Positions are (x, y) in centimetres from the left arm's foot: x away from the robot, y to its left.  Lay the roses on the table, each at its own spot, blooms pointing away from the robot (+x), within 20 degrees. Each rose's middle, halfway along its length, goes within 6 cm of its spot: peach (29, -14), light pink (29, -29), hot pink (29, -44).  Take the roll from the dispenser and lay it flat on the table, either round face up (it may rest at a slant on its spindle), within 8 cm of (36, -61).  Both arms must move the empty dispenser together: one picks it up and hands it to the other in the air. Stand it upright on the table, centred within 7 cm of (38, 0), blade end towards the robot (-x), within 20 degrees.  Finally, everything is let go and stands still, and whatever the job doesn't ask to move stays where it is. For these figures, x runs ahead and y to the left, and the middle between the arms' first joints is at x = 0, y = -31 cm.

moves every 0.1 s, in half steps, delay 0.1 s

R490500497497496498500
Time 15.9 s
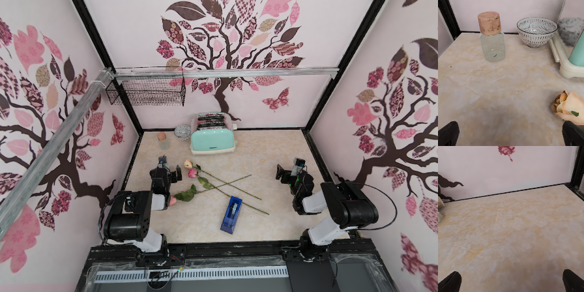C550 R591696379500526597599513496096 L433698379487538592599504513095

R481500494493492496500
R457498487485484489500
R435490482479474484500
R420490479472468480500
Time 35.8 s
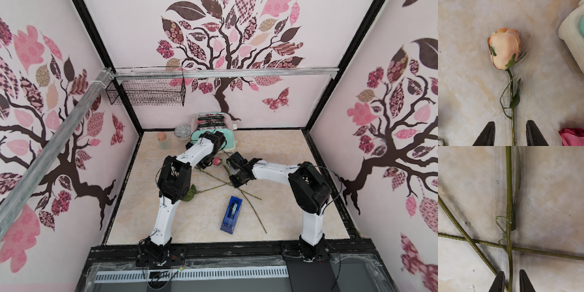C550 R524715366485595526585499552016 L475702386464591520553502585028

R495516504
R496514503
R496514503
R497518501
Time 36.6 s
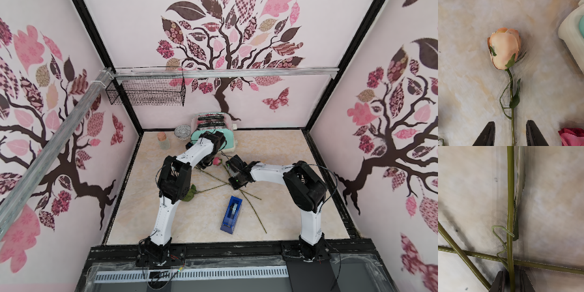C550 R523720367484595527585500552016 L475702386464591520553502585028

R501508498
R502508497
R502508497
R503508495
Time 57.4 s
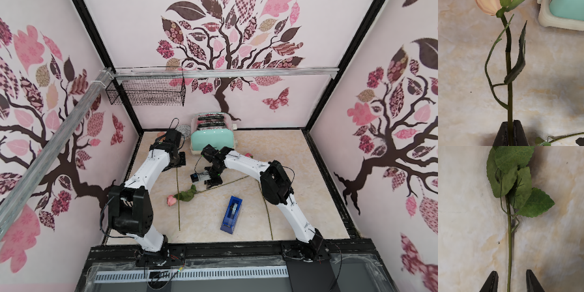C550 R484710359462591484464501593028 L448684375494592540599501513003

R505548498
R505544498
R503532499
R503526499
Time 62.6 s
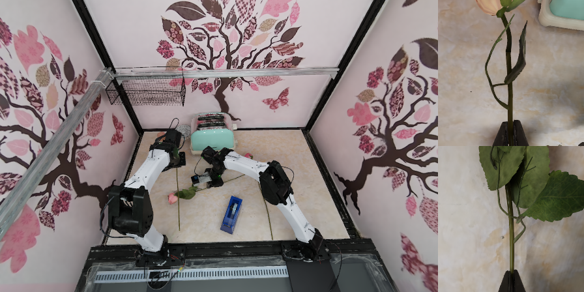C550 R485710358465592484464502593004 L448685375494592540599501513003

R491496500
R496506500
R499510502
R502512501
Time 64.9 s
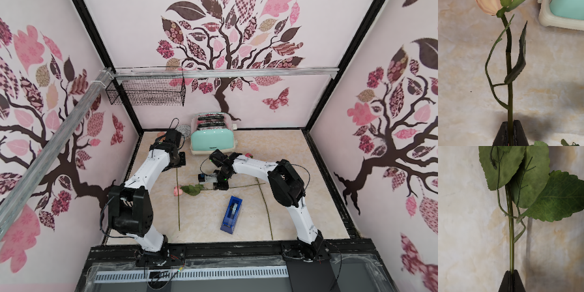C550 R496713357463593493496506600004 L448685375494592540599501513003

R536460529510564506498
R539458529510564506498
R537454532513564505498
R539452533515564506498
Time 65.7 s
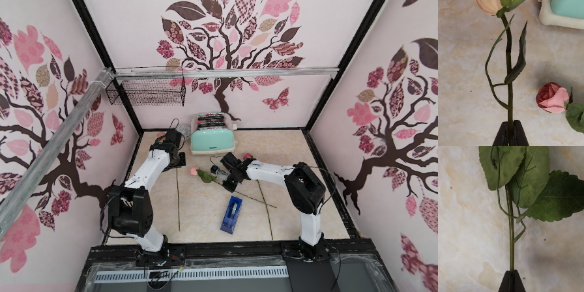C550 R510711359469594515551503586004 L448687373494592538599502513003

R538458530513556505498 L546550480504516497497
R532458529515550506498 L555548487506518497497
R532460525513546505498 L559550501509516496497
R532460525513546505498 L561550513511514497497
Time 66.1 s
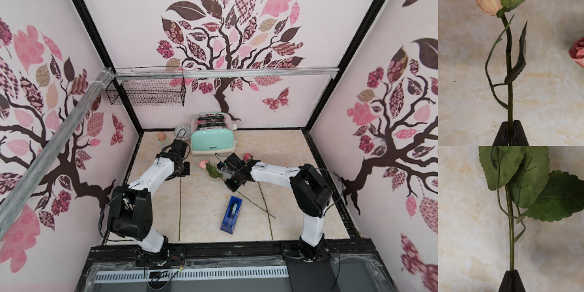C550 R516710360474594522569502572004 L454697367496593536600502504003

R532460525513546505498 L563554522511512497497
R527462522513536505498 L548544525508508498497
R524464518513532505498 L536554525505504498497
R522464519514528503498 L530554524504504497497
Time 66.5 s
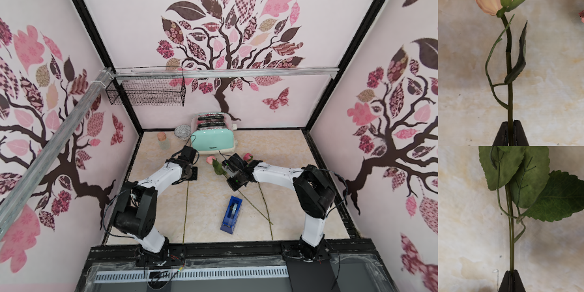C550 R519710361478594526580502561003 L463704368500592539600501497003

R520464518514528503498 L530556524
R519462520514524503498 L530552519503504499497
R516464516514520503498 L523538517
R515464515514516503498 L515532515
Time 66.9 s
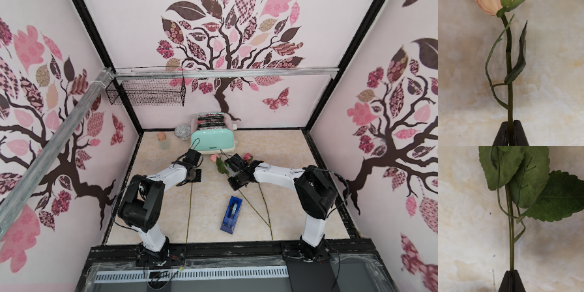C550 R521709362481594528585501553003 L467711370502592539600501495003

R513466514514514503498 L509532512
R511466513514512503498 L507534508
R508464514514510503498 L506536506
R507464516514510503498 L506532506
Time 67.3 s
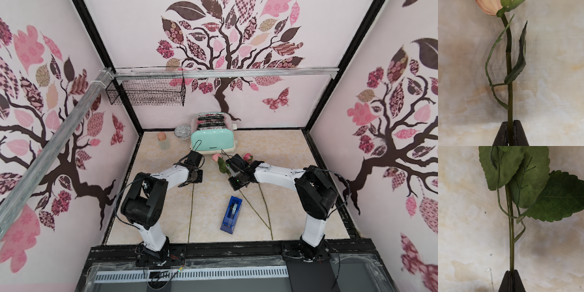C550 R522709362482594529586501551003 L468714371502592540600500495003

R506466515511508504498 L505530507
R503480511508506502498 L504528505
R503496504 L503528504
R502504501 L501524503
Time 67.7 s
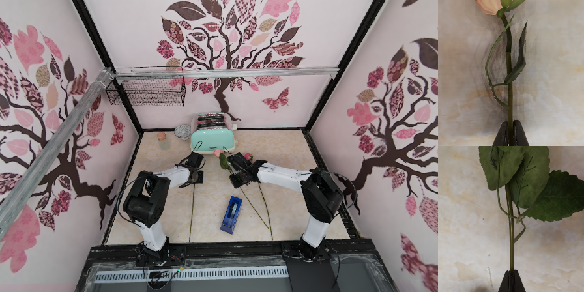C550 R523704364481592535588500547003 L468716371502592540600500495003

R501506498 L501520503
R499504497 L501516503
R499504497 L499516502
R499504497 L499516502
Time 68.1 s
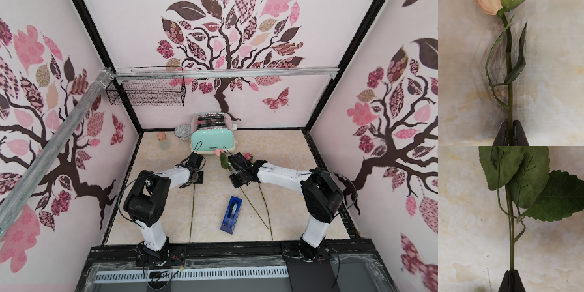C550 R523704364482592536588499547003 L468717372502591541600500495003

R499504497 L500514500
R499504497 L500508500
R498504499 L501504498
R500504500 L499504497
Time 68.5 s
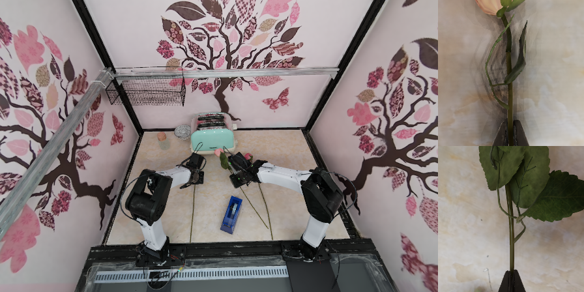C550 R523704364482592536588499547004 L468718372502591541600500495003

R500504500 L499504497
R498504499 L499504497
R499504497 L499502497
R500504500 L499502497
L499502497
L499502497
L499502497
L499502497
L499502497497502501525
L499502497497502501525
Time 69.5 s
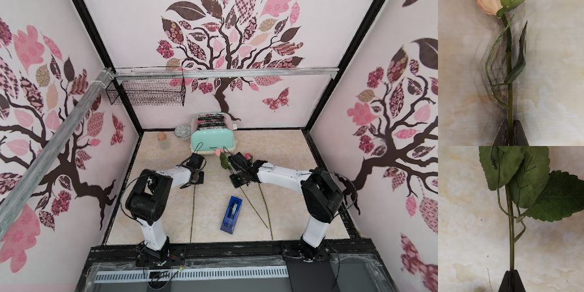C550 R523705364482592536588499547004 L468719372501591540600501495010

L499500497500502500517
L501494503
L501494503
L501494503
L503482499
L502472497
L499448493501496498500
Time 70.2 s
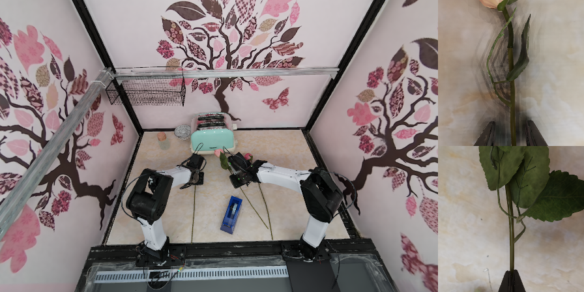C550 R523705363482592535588500547004 L468719371501592539600501495027

L496426491499492497500
R495484497500502500498 L487416495495478497500
R490468494500506500498 L479414504492466493500
R481440489500514500498 L473428503490458494500
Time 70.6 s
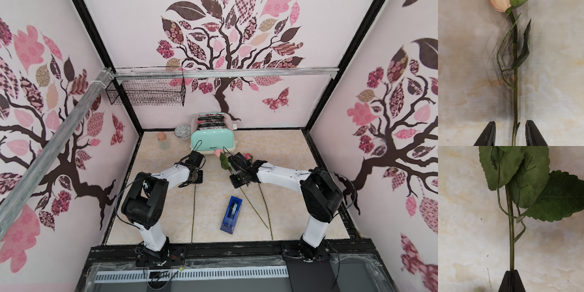C550 R523705363482592534588500547004 L468710370500593537600500500027

R471416486502522501498 L465444497485456494500
R470412483503524499498 L463454493486458497500
R464424478501534498498 L460452494484454496540
R462440474500544496498 L457450495481450496540
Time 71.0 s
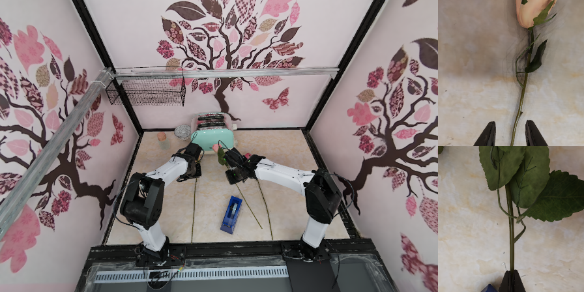C550 R516692362483591537592502539004 L464703370496595530598498519047

R449472476498554495498 L455448495480444496540
R442498477498558492498 L454454493475442495522
R448520482498562492498 L455464486474444497511
R455528486498562492498 L460466482472448496500
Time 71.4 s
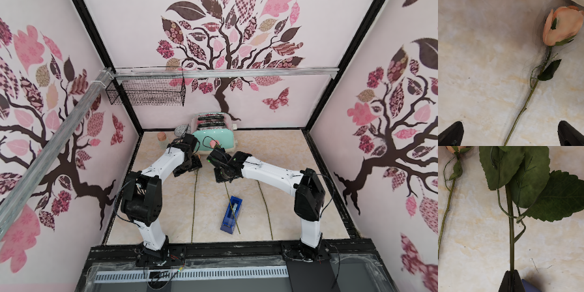C550 R502689359491592539598502517004 L459694373493597522590497543088

R479546493502552492498 L470476481479460497500
R497560501504540493498 L478482481483470497500
R512554502504528493498 L486492481488480498500
R517564507506518494498 L491496488489486499500
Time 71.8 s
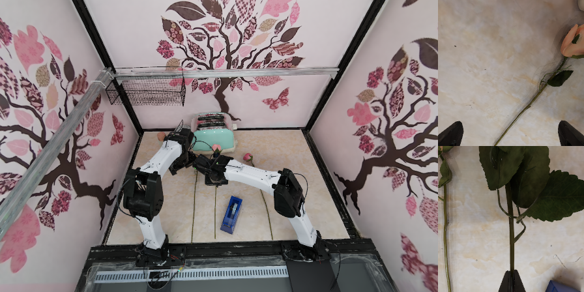C550 R498698358501593538600500497004 L455691371491599514583500556088

R516570511507512495498 L493496496494490499500
R517572514507508495498 L496496500497492498500
R512560516508506498498 L495494502498492499500
R507548516508504498498 L495494502498494499500
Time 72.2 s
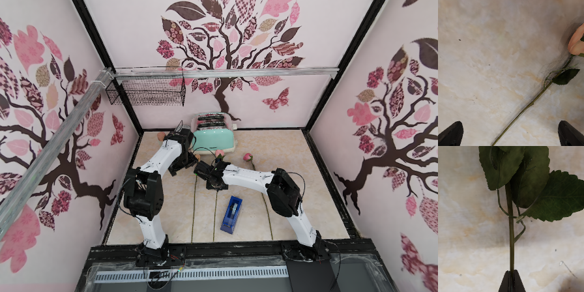C550 R500709358504593537600498495004 L455691370491599511581501558088

R507538516508504498498 L495494502
R507532516508504498498
R511530513506504497498
R513526510507502495498
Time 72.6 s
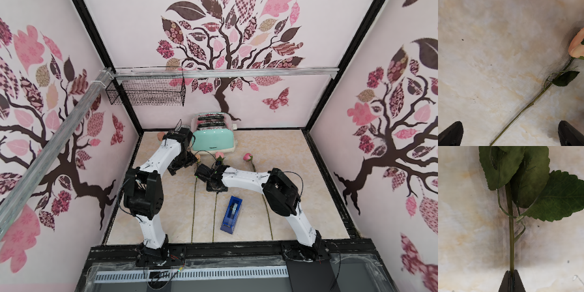C550 R499714359502593538600500494004 L454691371491599511580501560088

R513524510506502494498
R514520508506502494498
R514522508506502494498
R515524506504502493498
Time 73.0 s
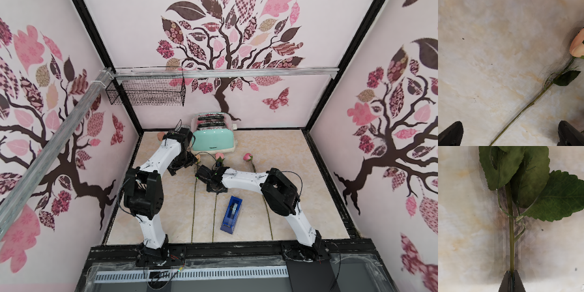C550 R499716359501592539600501494004 L454691371491599510580501560088

R515520506504502493498
R515516506504502493498
R517514503502502492498
R518514501502502492498
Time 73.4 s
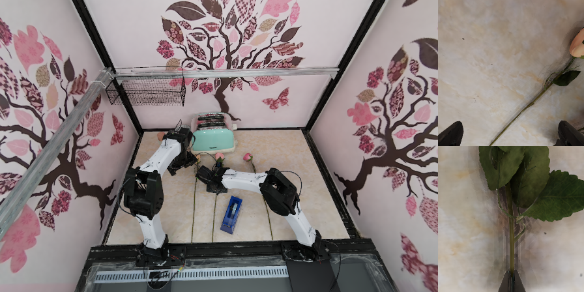C550 R499717360501592540600502494004 L454691371491599510580501560088

R518512501502502492498
R518512501502502492498
R516510500500502491498
R514508499499502493498
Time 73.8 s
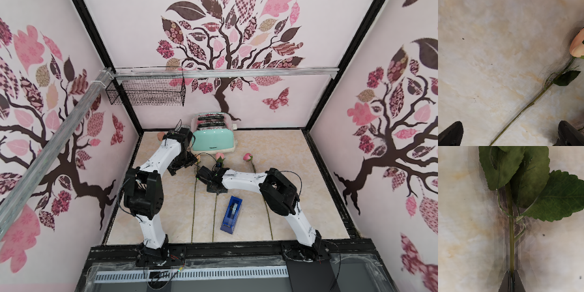C550 R499718360502591541600501494003 L454691371491599510580501560088

R511506497498502495498
R509504496
R506504497
R505504496
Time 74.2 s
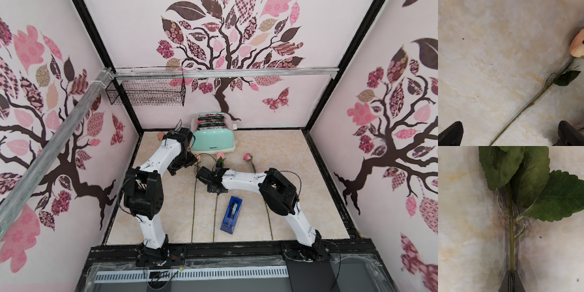C550 R500718361503591541600500493003 L454691371491599510580501560088

R504502497
R502502497
hold
hold
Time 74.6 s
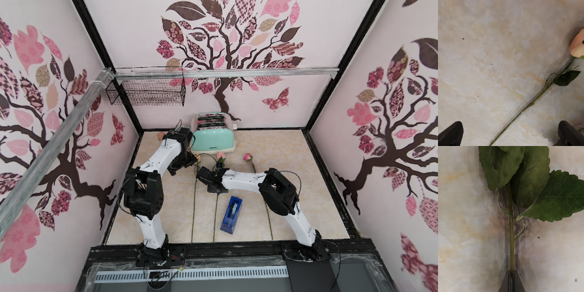C550 R500718361504591541600499493003 L454691371491599510580501560088

hold
R499502497498500499526
R499502497498500499526
R497500501499500502518
R489494503
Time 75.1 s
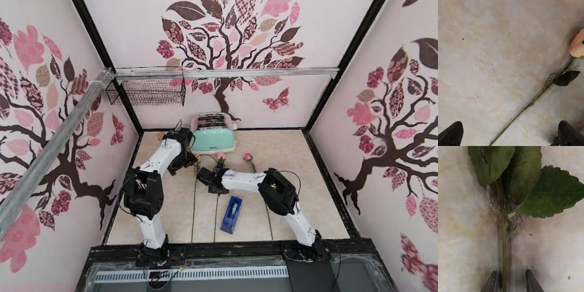C550 R502719360507592540600496492028 L454691371491599511580501560088

R489494503502498505500
R489494503
R488484500
R489472499
R494444483503500504500
R500416468503502504500
R513386443503510504500
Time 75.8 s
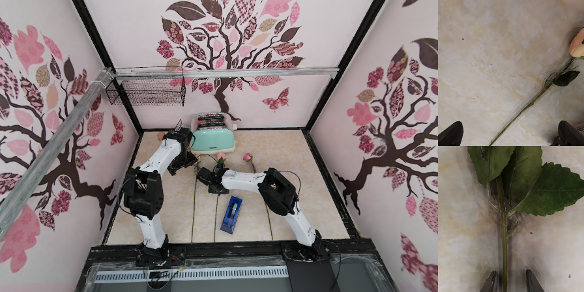C550 R503719358508592538599495491028 L454691371491599511580501560088

R518360418503514506500
R528354396504518509500
R541368385503522506500
R555408389501524503500
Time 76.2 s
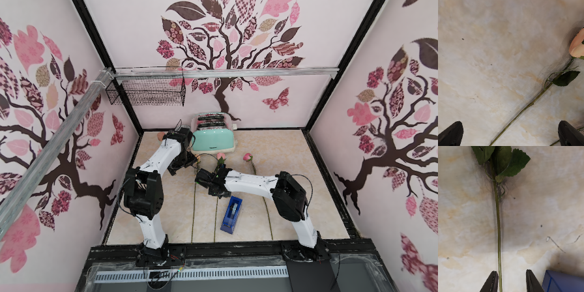C550 R504701345506593538599500485028 L454691371491599511580501560088

R559442402499524497500
R555464421500522496500
R546468438501520498500
R534466459504514500500
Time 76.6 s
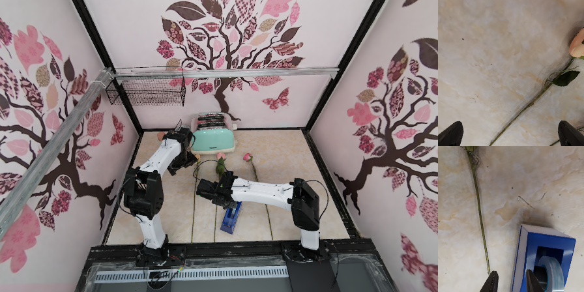C550 R510697331512593534597497476028 L454691371491599511580501560088

R528466465503512502500
R525468468503510502500
R526470466503508502500
R525472468503506502500
